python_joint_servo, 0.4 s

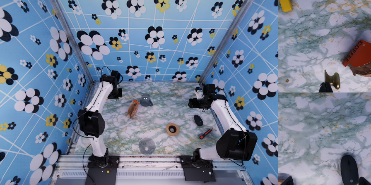R joints -7 83 71 -53 -4 -7, 343 -342 177, 42 0 -91, -1 -100 -1, 80. L joints -11 106 107 -77 -4 -14, 389 244 204, 22 4 -97, 7 -100 -3, 2. Camera -113 70 895, 62 0 -78, 0 -100 0
right.servo_j([-0.125, 1.453, 1.238, -0.921, -0.062, -0.115])
right.gripper.move(0.080)
left.servo_j([-0.184, 1.856, 1.864, -1.351, -0.078, -0.242])
left.gripper.move(0.002)

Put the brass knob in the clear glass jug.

left.servo_j([-0.361, 2.008, 2.041, -1.328, -0.025, -0.360])
left.gripper.move(0.000)
